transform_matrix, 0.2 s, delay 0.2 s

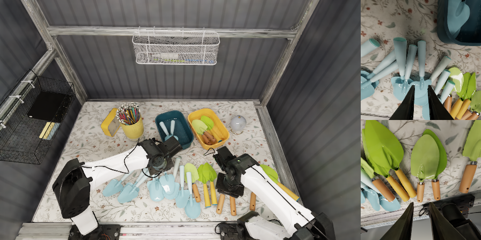R 140 -234 97, -1 0 -100, -31 -95 0, 33. L 251 39 97, 27 -2 -96, 34 -93 11, 27. Camera -106 -40 893, 62 -1 -79, -1 -100 0
right matrix: 0.949 -0.314 -0.011 0.140 -0.314 -0.949 0.000 -0.234 -0.011 0.004 -1.000 0.097; gripper: 0.033
left matrix: 0.900 0.341 0.272 0.251 0.358 -0.933 -0.017 0.039 0.248 0.113 -0.962 0.097; gripper: 0.027

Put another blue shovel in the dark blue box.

right matrix: 0.929 -0.367 0.039 0.149 -0.368 -0.929 0.029 -0.227 0.026 -0.041 -0.999 0.052
left matrix: 0.901 0.308 0.304 0.270 0.345 -0.935 -0.076 0.027 0.261 0.174 -0.950 0.058; gripper: 0.026
